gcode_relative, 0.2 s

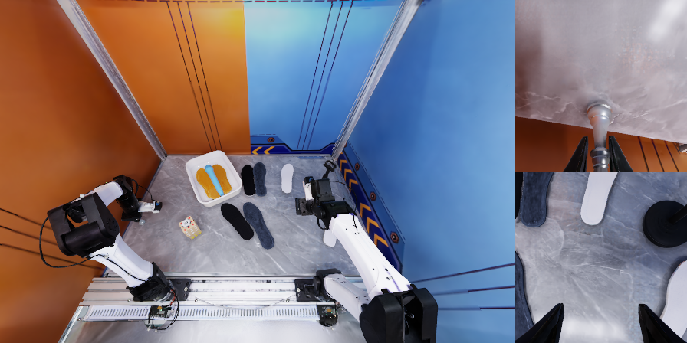R 294 -269 152, 56 5 -83, 10 -100 0, 68. L 278 521 48, -9 24 -97, -94 -35 0, 21. Camera -61 -64 788, 65 0 -76, 0 -100 -1

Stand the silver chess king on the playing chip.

T1 G91 G1 X0.0 Y0.0 Z0.0 A0.0 B0.0 C0.0 S68.1
T2 G91 G1 X0.0 Y0.0 Z0.0 A0.0 B0.0 C0.0 S12.6
